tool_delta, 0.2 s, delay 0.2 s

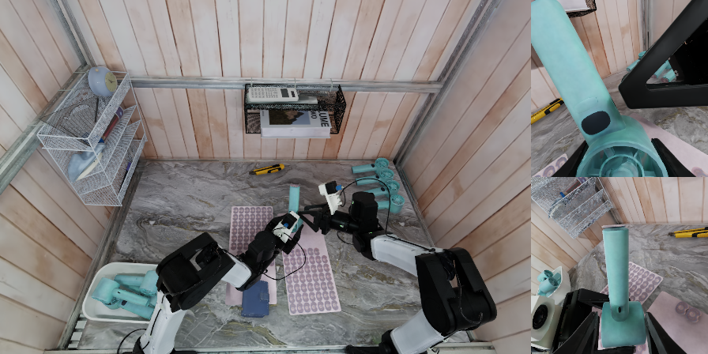R 143 731 477, -85 27 45, 53 48 70, 49. L 111 782 470, 60 11 79, 77 16 -61, 53. Camera 896, 2 76 64, 100 -3 0

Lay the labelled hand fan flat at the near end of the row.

R505498525504500498501 L500500500500500500459
